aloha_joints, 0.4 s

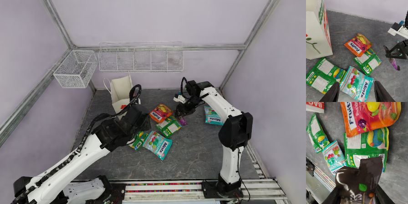R joints 16 120 113 -81 -29 -9, 372 -113 146, -11 47 -88, 40 -79 -47, 51. L joints -48 70 76 -51 -23 -42, 269 100 282, 71 -23 -66, -6 -96 27, 54. Camera -47 58 792, 64 -1 -77, -2 -100 0
[-0.845, 1.224, 1.331, -0.895, -0.396, -0.733, 0.56, 0.281, 2.101, 1.974, -1.418, -0.501, -0.155, 0.52]

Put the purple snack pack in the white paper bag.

[-0.846, 1.208, 1.322, -0.859, -0.382, -0.739, 0.57, 0.386, 2.028, 1.871, -1.039, -0.873, 0.444, 0.48]
